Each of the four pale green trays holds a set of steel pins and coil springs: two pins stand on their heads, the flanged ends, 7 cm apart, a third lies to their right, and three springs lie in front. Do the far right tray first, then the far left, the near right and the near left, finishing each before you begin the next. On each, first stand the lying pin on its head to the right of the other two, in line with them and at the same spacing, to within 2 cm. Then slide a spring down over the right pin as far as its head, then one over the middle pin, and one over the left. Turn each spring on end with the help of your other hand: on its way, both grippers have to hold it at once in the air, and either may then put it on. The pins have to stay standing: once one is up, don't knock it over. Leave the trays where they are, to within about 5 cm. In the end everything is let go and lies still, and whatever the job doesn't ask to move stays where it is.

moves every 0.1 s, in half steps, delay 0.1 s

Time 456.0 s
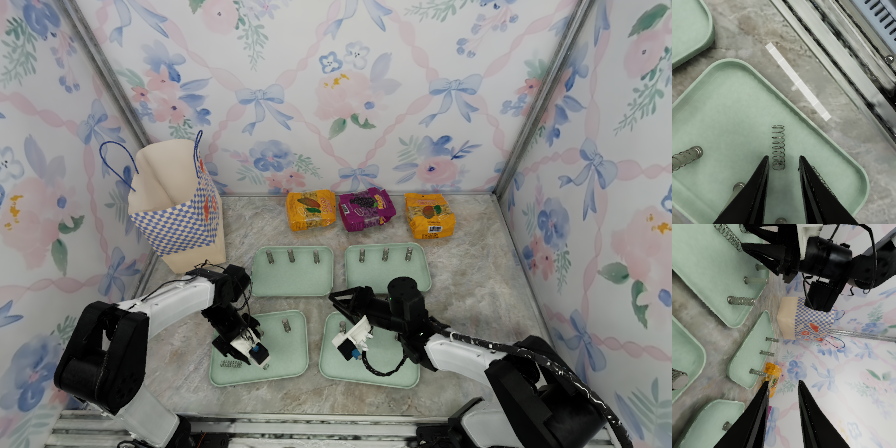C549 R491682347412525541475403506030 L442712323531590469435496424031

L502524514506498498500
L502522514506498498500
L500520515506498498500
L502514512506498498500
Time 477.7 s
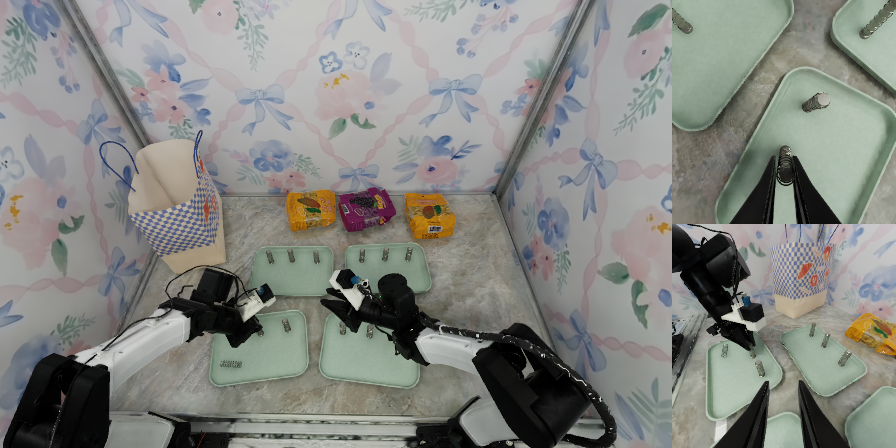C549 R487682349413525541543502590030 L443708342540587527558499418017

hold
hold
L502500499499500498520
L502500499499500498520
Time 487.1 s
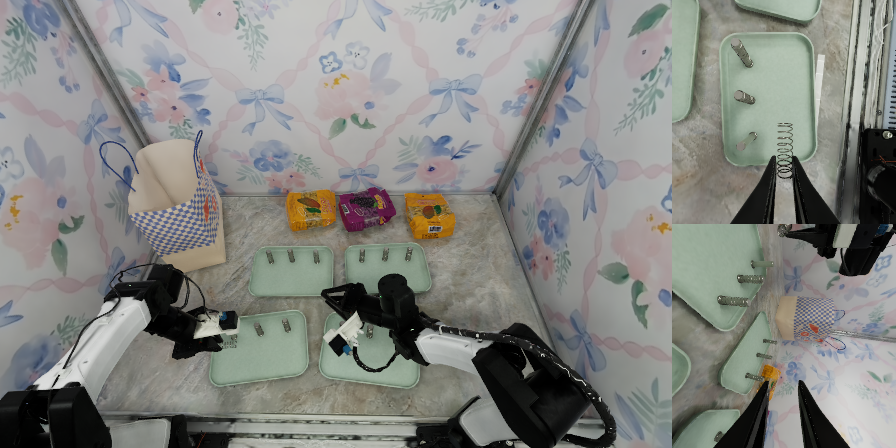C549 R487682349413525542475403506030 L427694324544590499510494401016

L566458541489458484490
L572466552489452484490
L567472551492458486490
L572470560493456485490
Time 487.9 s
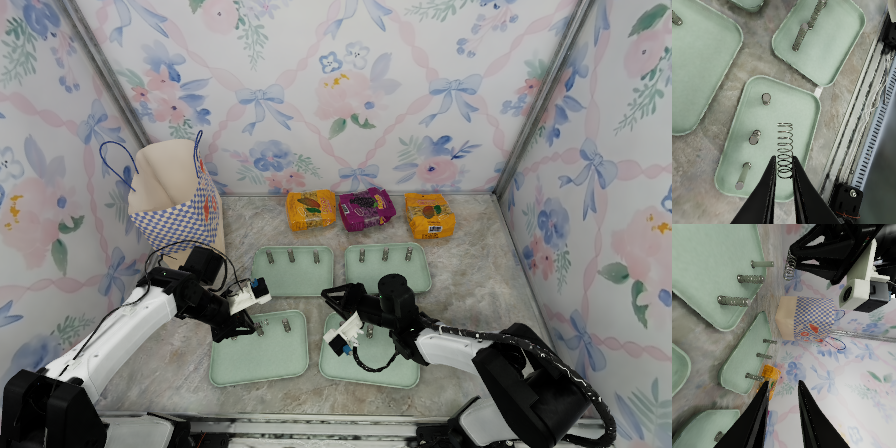C549 R487682349413525542475403506030 L446688332549587503542480411016

L570468565498458488490
R489498505501500504506 L571468569498456488490
R479496513505500509506 L572468572498452488490
R475494514505500511500 L568468567501460489490
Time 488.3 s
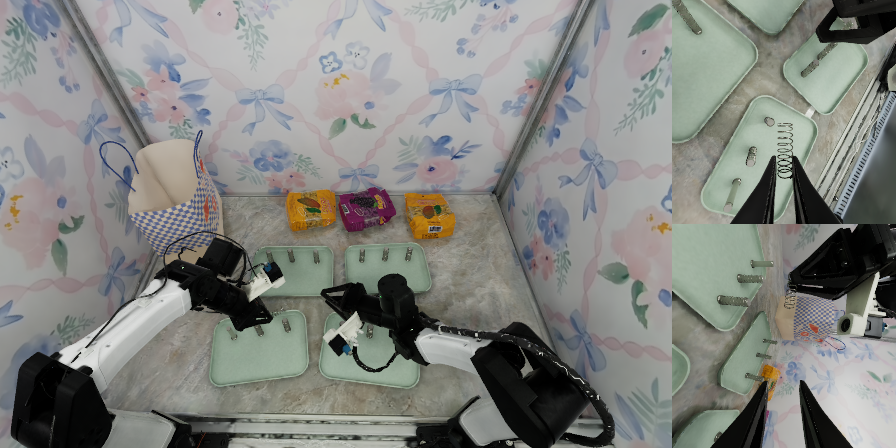C549 R486682350413525542475403506034 L456686338551586508557474422016

R462484518509500516506 L568468567500454487490
R454472520512500519506 L563466565500452487490
R458468521512500519500 L555468557503460489490
R457462525512502519500 L537472547505472490490
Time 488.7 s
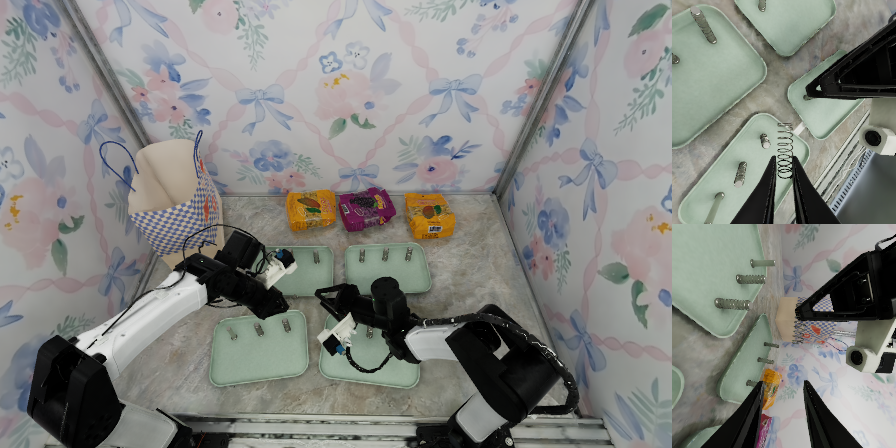C549 R482686351412522541478403506041 L464685344550585513569469435016

R457458525511502517500 L522476537508482491490
R459464523511502516500 L518478532508490493490
R464468519508502512500 L517478528511494495490
R469472516505502509500 L517478528511496495490
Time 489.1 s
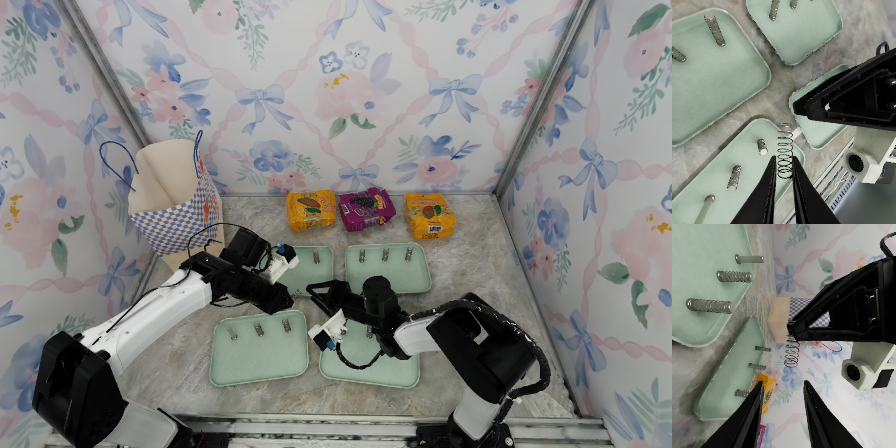C549 R477685354410516542484401502041 L466684346550585516574467442016

R471472515504500507500 L516478526511496495490
R473476514504500505500 L515482523511498495490
R475480514 L513488515507498496490
R476482511 L506496507
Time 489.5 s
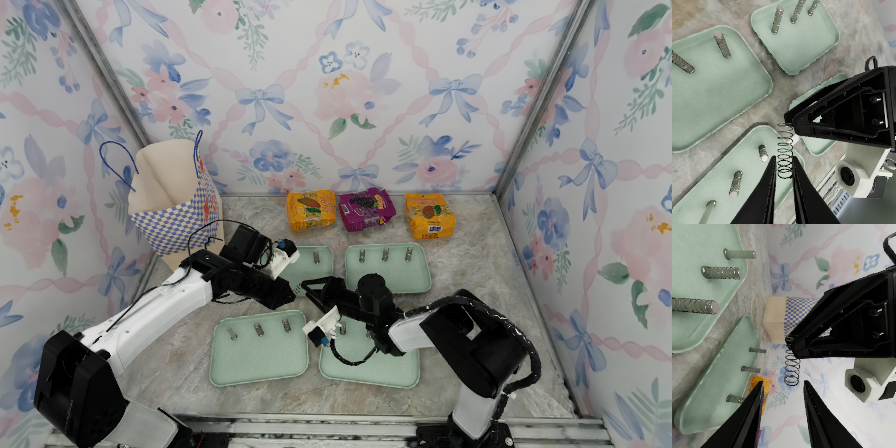C549 R474683356410513542486401501041 L468682349551584520575468442016

R474482510 L503498503
R480486508
R485494505
R489496503
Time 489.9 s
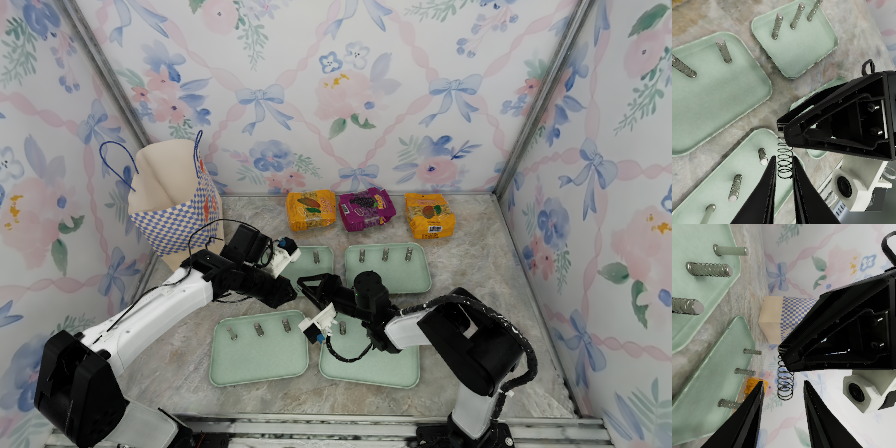C549 R472681357410512542487401499041 L468681350552583521575468442016

R489498503
R489496503
R489496503
R490496503
R494498502
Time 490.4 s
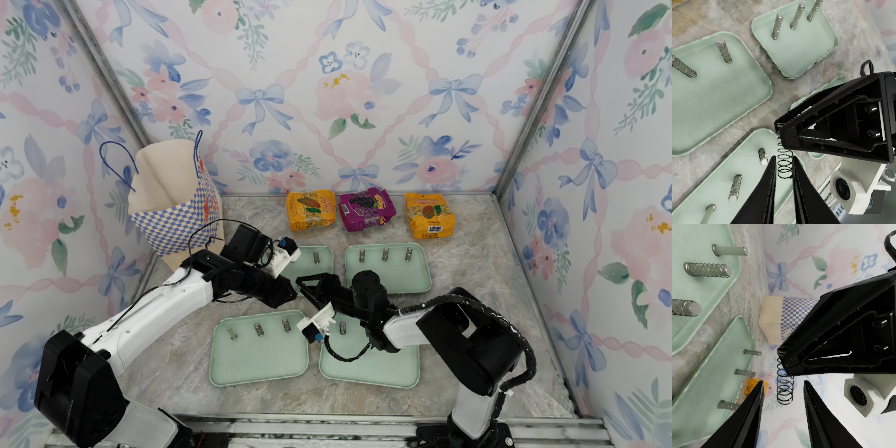C549 R471681357410512542487401500041 L468681350552583521575468442016

hold
hold
hold
hold
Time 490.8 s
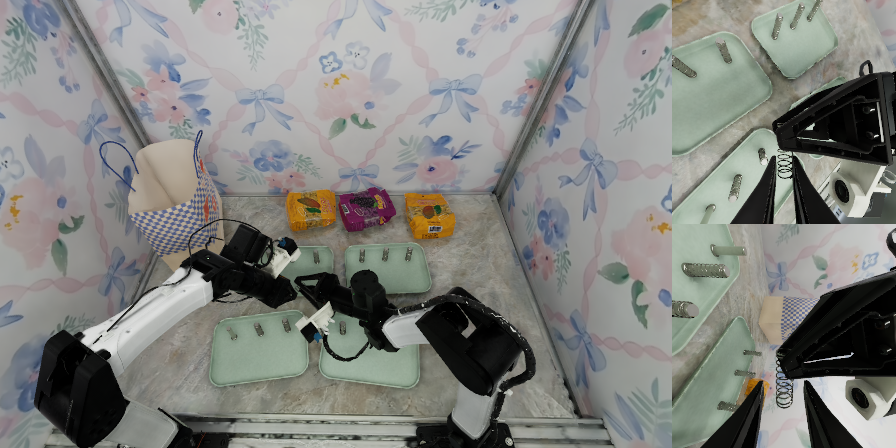C549 R470681357410512542487401501041 L468681350552583521575468442016

hold
R500498500501500502460
R500498500501500502460
R500498500501500502480
R502500499500500500484
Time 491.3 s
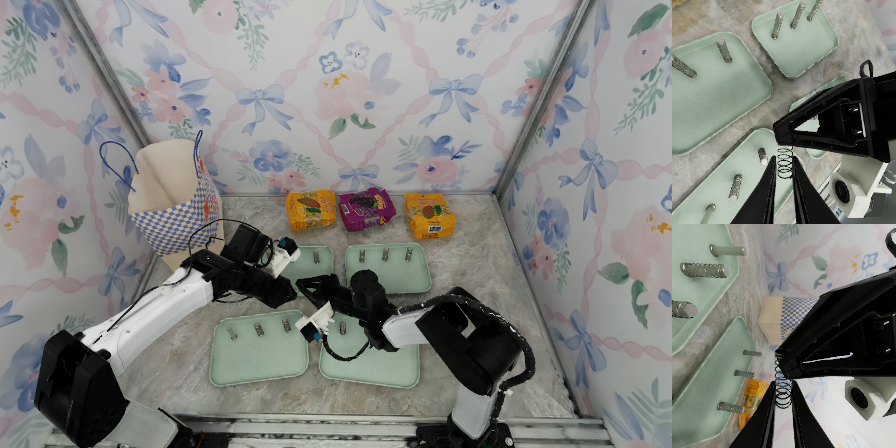C549 R470681357410512542487401500016 L468682350552583521575468442016

R502498499500500500484
R502498499500500500484
L499500498500500500517
L500500500500500500517
L500500500500500500515
hold
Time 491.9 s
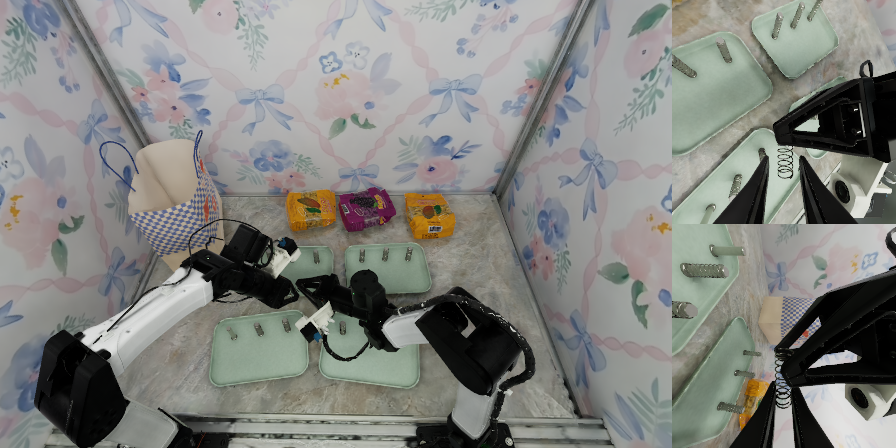C549 R470681357410512542487401501016 L468682350552583521575468442031

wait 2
R500500500465504517490 L498490501
R500498500431508533490 L499480502
R500500500402510548490 L498470509
R500500500387512555490 L498468513
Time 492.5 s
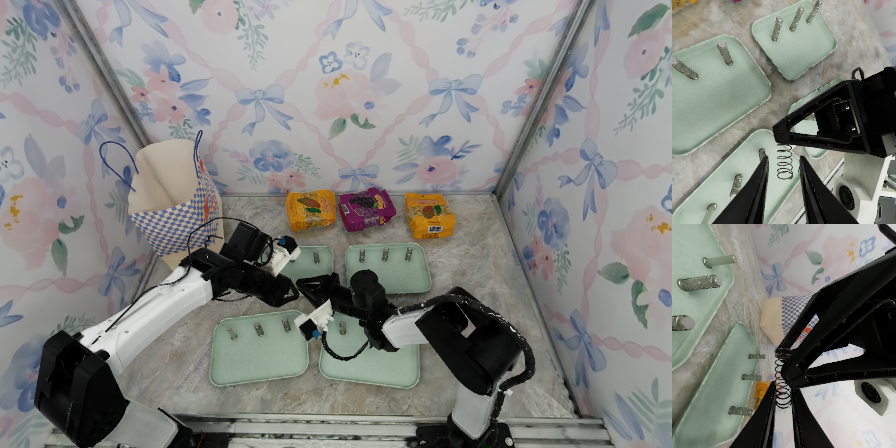C549 R470681357410512542495402518016 L468679350552583522575468442032

R500498500379514557490 L499476519
R500500500383514556490 L501486518
R500500500409510544490 L500496513495502504500
R500498500416510542490 L499502511495502504500
